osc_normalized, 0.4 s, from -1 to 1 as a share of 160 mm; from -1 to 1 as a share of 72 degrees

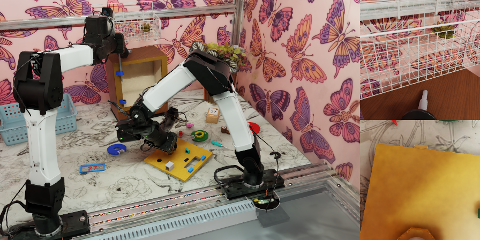R 228 -97 53, 43 -49 -76, -75 -66 0, 40. L 502 18 369, 90 -43 -12, -43 -90 2, 13. Camera -685 148 715, 82 -26 -51, -30 -95 0

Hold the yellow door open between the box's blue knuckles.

[-0.001, -0.001, -0.001, -0.002, 0.002, 0.008, 1.00, 0.001, 0.003, 0.004, -0.005, 0.001, -0.004, 0.86]
